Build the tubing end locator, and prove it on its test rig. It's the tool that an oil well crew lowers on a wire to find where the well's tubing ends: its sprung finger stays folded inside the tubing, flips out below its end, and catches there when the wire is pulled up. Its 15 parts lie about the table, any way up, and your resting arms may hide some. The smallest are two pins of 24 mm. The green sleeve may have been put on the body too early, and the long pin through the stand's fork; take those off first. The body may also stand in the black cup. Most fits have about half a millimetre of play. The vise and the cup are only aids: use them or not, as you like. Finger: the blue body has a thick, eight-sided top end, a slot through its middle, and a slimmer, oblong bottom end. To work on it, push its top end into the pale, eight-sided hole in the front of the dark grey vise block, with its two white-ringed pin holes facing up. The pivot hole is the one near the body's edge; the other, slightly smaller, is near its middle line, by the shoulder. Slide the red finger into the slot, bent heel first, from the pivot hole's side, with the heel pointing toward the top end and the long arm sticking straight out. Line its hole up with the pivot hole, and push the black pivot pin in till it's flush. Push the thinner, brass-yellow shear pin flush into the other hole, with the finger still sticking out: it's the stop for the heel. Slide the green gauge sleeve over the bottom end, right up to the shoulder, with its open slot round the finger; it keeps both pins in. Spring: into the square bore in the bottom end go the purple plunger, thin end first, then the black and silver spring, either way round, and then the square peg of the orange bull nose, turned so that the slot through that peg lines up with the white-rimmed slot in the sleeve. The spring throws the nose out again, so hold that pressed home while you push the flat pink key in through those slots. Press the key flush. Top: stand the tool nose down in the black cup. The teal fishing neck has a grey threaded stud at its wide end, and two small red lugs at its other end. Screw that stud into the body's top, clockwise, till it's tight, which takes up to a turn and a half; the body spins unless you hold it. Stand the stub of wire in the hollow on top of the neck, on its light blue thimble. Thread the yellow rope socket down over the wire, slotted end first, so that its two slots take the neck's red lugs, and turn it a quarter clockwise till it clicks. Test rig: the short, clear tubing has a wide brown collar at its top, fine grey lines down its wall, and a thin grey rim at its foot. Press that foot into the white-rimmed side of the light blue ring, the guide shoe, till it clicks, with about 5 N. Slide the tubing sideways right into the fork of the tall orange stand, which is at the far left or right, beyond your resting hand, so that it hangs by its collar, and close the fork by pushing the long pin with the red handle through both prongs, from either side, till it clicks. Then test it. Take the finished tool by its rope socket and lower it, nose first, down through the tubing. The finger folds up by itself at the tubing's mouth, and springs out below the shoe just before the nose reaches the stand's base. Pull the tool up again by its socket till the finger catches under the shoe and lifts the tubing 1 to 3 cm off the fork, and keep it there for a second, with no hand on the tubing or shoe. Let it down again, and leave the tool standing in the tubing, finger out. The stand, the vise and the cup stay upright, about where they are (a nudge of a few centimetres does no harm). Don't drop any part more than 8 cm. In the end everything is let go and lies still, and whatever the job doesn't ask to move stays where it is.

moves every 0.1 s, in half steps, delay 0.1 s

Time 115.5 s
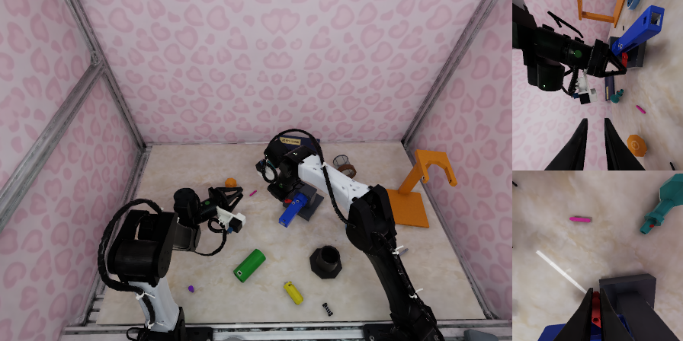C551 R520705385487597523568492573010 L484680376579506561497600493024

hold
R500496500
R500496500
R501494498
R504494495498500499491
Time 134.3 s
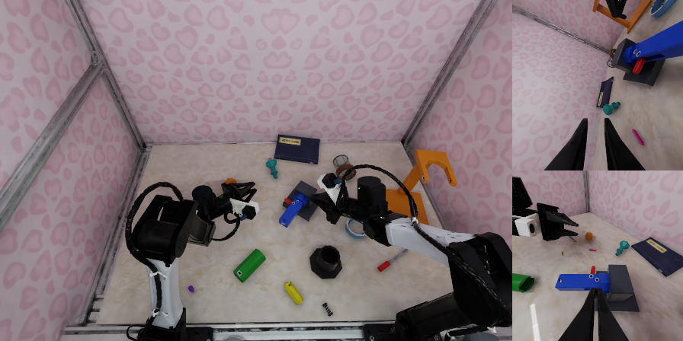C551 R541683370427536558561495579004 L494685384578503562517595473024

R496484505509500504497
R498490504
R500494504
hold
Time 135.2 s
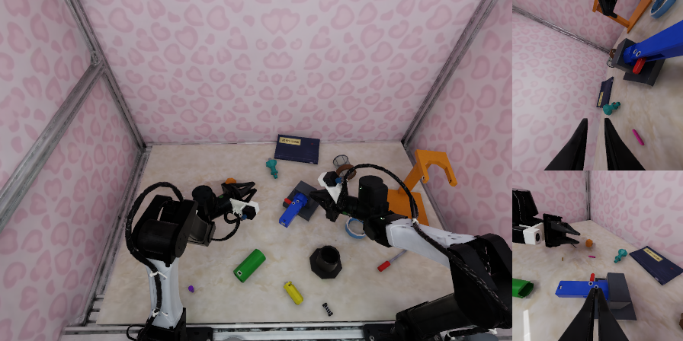C551 R540680371426531559560492580004 L494685384578503562517595473024

R483496495507502514497
R479492498510502517497
R483498506509504515497
R484508513506506511497
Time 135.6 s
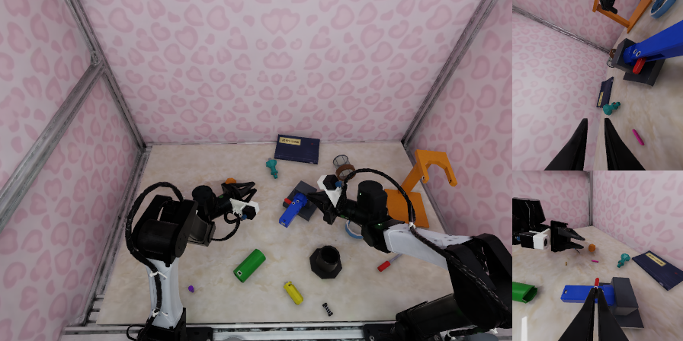C551 R537678369423524559559493580004 L494685384578503562517595473024

R487518516504506506497
R491522518501506503497
R492524519500506500497
R493528517498506499497
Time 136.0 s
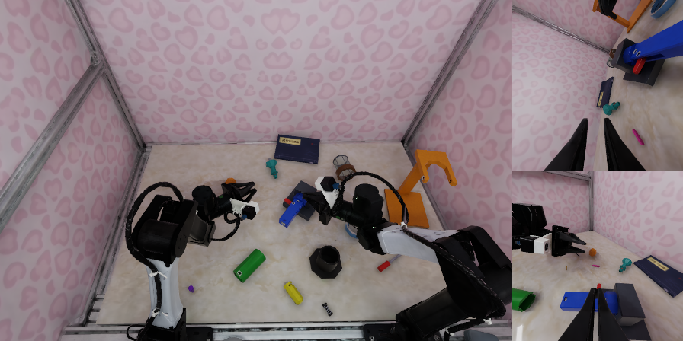C551 R534679370422519560560493580004 L494685384578503562517595473024

R493528517498506499497
R492528519
R494526519
R494524519
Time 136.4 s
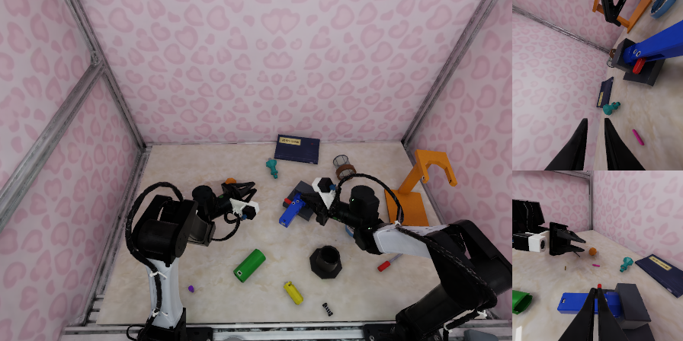C551 R533682371422519560560494580004 L494685384578503562517595473024

R494520519
R494516519
R494516519
R494516521
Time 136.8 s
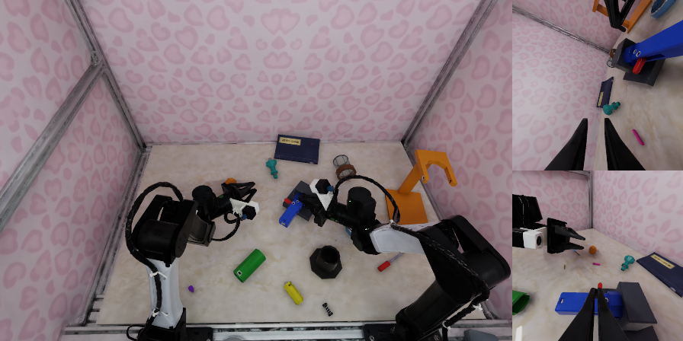C551 R532684371422520560560494580004 L494685384578503562517595473024

R491516522
R491514522
R491512522
R492512525
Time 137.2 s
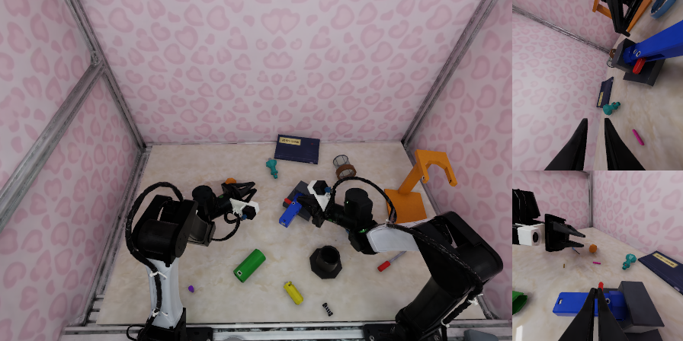C551 R531687372422520560560494580004 L494685384578503562517595473024

R492512525
R490514524
R491514522
R493516523
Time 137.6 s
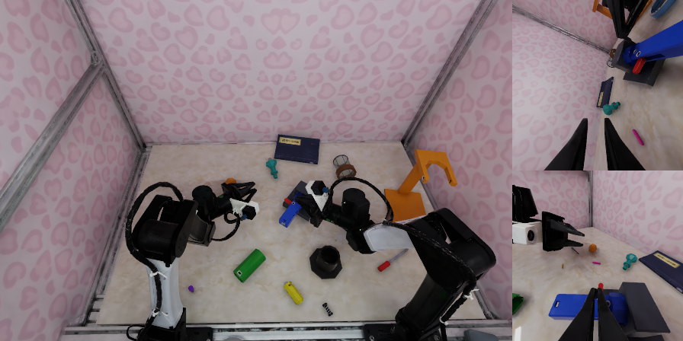C551 R530688373422520560560494580004 L494685384578503562517595473024

R495518522
R497520523499506497497
R498522521499506497497
R498518521499506497497
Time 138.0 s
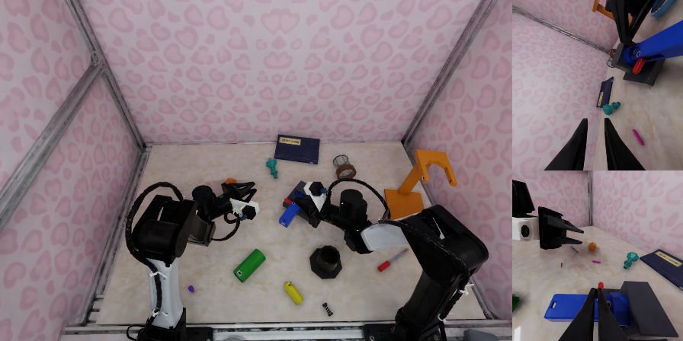C551 R529691374423521560560495580004 L494685384578503562517595473024

R499516519
R498512516
R498508516
R498508516
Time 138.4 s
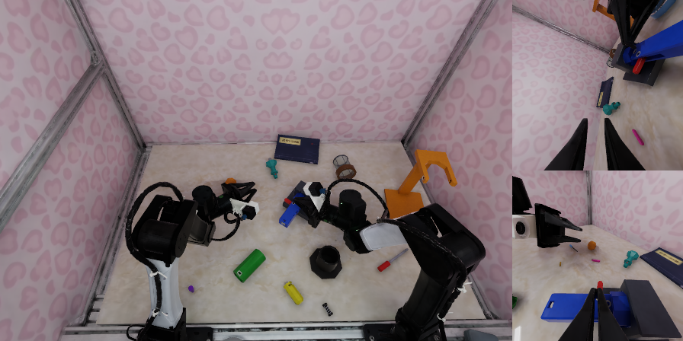C551 R529692374423521560561495579004 L494685384578503562517595473024

R499508513
R501504507
hold
hold
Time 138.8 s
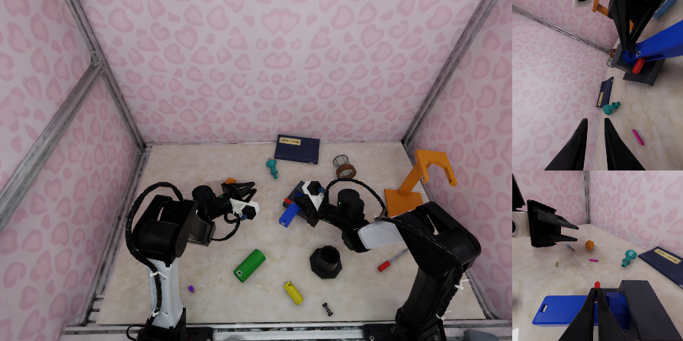C551 R529693376424522562562494578004 L494685384578503562517595473024

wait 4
R500500500496500498497
R500502500495500496497
R501502498492500493497
R502506496489500491497
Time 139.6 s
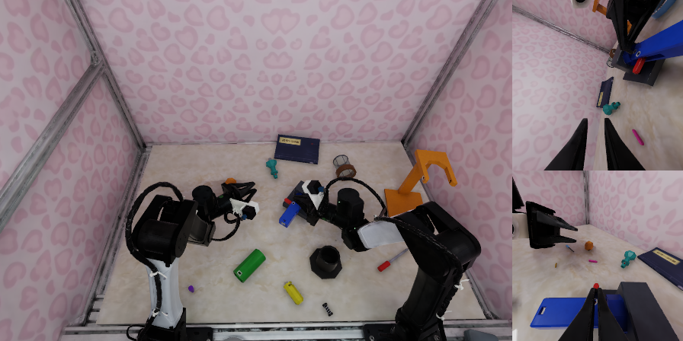C551 R529693377425522562562494578004 L494685384578503562517595473024

R502504494490500492497
R502496494496500494497
R502490494
R502488494
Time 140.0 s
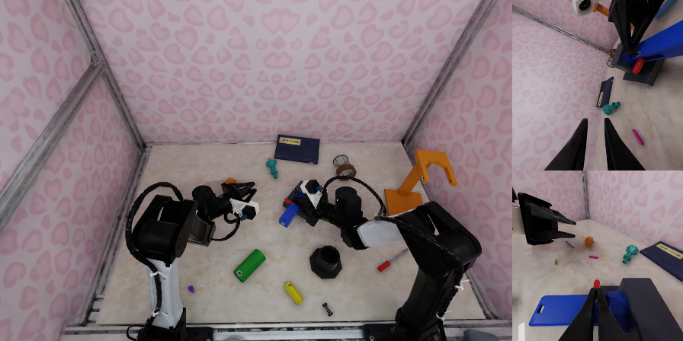C551 R529695376425527561562497578004 L494685384578503562517595473024

R502488494
R502488496
R501494498
hold
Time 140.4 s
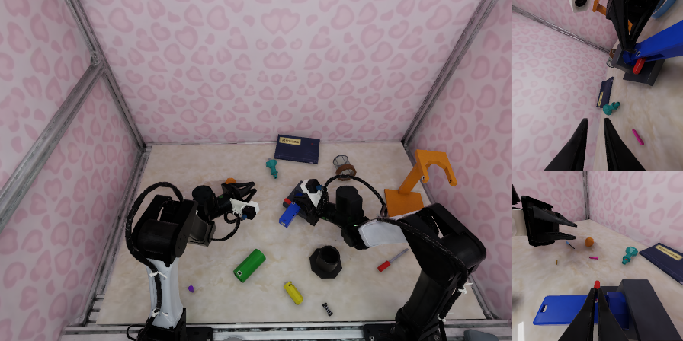C551 R529693376426527561562496578004 L494685384578503562517595473024

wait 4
R500502500
R499506497498500499497
R499510497
R499512497
R500514500
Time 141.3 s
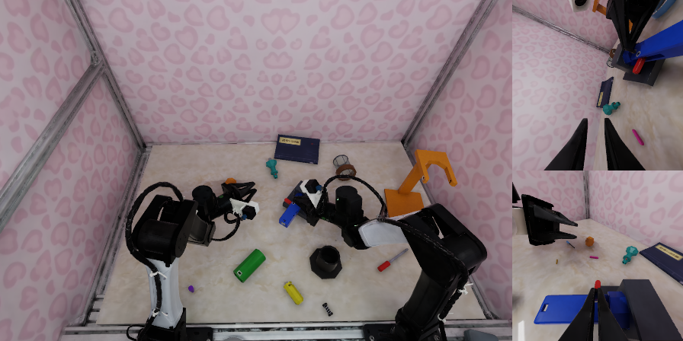C551 R529694376426528561562495578004 L494685384578503562517595473024

R502518501496500498497
R502520501
R502524501
R502524501
R502524501
R500522500
R502520501
R502516501
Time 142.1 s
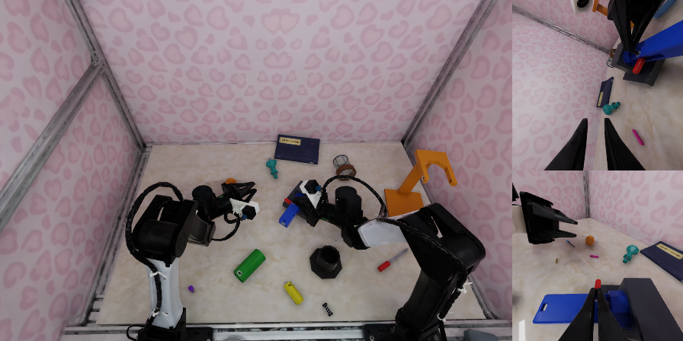C551 R529695376426529560562496578004 L494685384578503562517595473024

R502506501
R500504500
hold
hold
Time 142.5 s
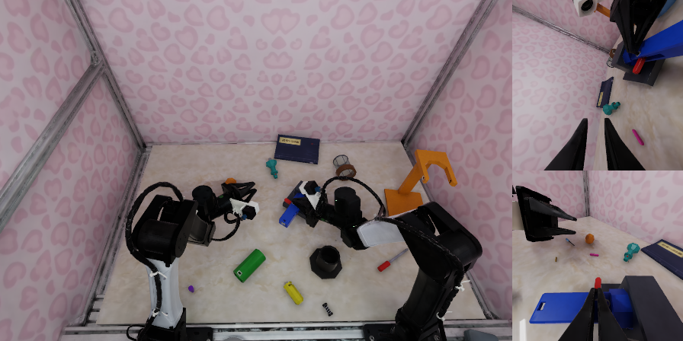C551 R529696376426529560562496578004 L494685384578503562517595473024

R501506498
R500508500
R501512498
R501512498
R501508498
R501504498
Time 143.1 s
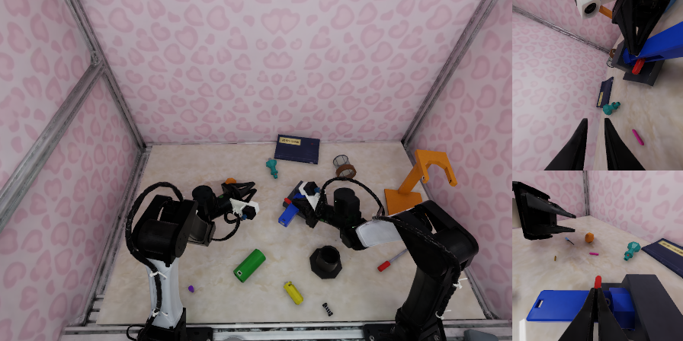C551 R529698376426529560562496578004 L494685384578503562517595473024

R501504498
R501504498
R501504498
R501504498
R501504498
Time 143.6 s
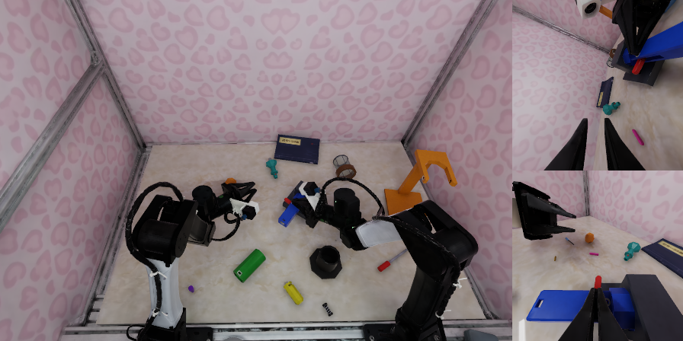C551 R529698376426529560562496578004 L494685384578503562517595473024

R501504498
R501504498
R501504498
R501504498
R501504498
R501504498
R501504498498500499514
R501504498498500499508
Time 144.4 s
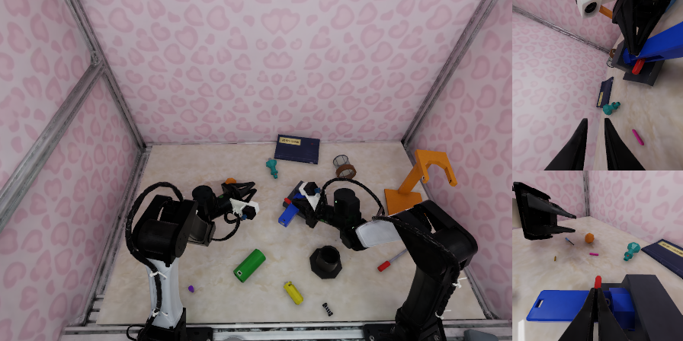C551 R529698376426529560562496578005 L494685384578503562517595473024

R501504498498500499505
R501504498
R501504498
R501504498
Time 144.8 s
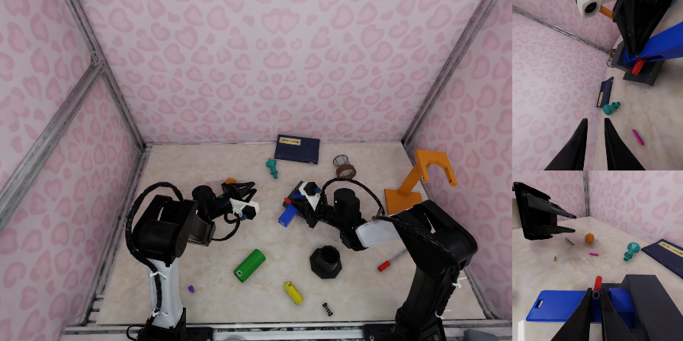C551 R529698376426528560562496578012 L494685384578503562517595473024

R501504498
R501504498
R501504498
R501504498
R501504498
R501504498
R501504498
hold
R501504498
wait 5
R513488488 L497502501484498496495
R525474480 L496504505469496492495
R536460469 L493504508456494486500
R540446471 L489496511451490482500
R549446481506506502500 L487488512449488482500
